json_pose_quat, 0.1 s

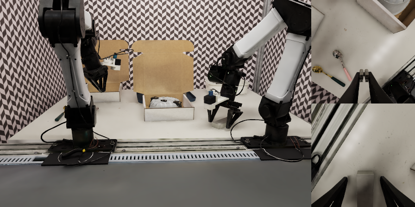R 134 -164 20, -18 26 -95, 81 58 0, 71. L 227 285 132, 19 -21 -96, -76 -64 -1, 17. Camera -633 101 340, 95 -3 -30, -4 -100 0
{"right": {"position": [0.134, -0.164, 0.020], "rotation": [0.141, -0.450, -0.879, -0.074], "gripper": 0.071}, "left": {"position": [0.227, 0.285, 0.132], "rotation": [0.054, 0.897, -0.418, 0.131], "gripper": 0.017}}

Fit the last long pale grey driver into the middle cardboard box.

{"right": {"gripper": 0.068}, "left": {"rotation": [0.054, 0.898, -0.417, 0.130], "gripper": 0.000}}
